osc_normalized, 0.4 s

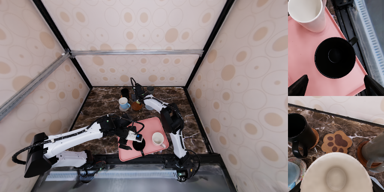R 501 -14 130, 70 15 -70, 25 -97 4, 81. L 105 10 142, -16 -49 -86, -95 30 1, 95. Camera -61 -58 798, 64 -1 -77, -1 -100 0

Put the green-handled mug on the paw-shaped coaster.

[-0.002, -0.002, -0.001, -0.006, -0.002, 0.003, -0.40, -0.001, 0.001, 0.002, -0.003, -0.002, -0.005, -1.00]
